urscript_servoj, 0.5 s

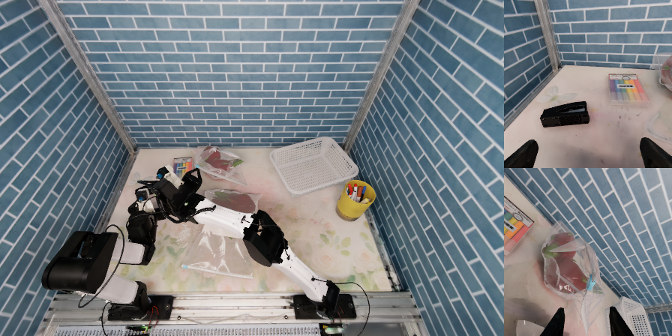R joints 62 141 128 -20 64 -25, 414 156 202, 96 -10 -24, 14 -57 81, 40. L joints -3 88 11 67 -16 0, 358 333 115, 96 23 -17, 23 -97 -5, 94. Camera -126 -62 889, 64 0 -77, -1 -100 0
servoj([1.0770, 2.4639, 2.2312, -0.3555, 1.1249, -0.4424]) # right
rq_move(146) # right
servoj([-0.0569, 1.5334, 0.1903, 1.1676, -0.2846, 0.0017]) # left
rq_move(0) # left

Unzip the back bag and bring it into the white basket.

servoj([1.0290, 2.5003, 2.2765, -0.3132, 1.0703, -0.4818]) # right
